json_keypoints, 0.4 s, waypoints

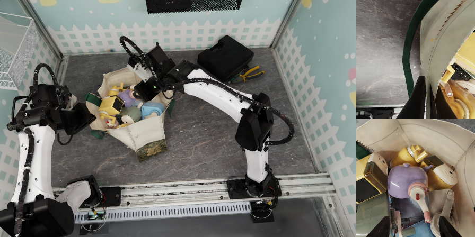R 335 106 214, 31 60 -73, 78 -60 -16, 55. L 241 283 187, 48 -33 -82, 31 -81 50, 3. Camera -158 1 873, 49 -3 -87, -6 -100 0
{"right": {"points": [298.2, 33.6, 301.6, 306.2, 128.5, 219.6, 364.7, 83.8, 207.6]}, "left": {"points": [183.9, 322.0, 284.7, 244.8, 273.3, 192.7, 237.5, 292.1, 180.9]}}

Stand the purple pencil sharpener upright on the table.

{"right": {"points": [327.2, 73.7, 249.2, 332.0, 166.1, 164.2, 392.7, 123.7, 154.3]}, "left": {"points": [184.0, 322.1, 285.0, 245.2, 274.4, 192.8, 239.2, 290.6, 182.7]}}
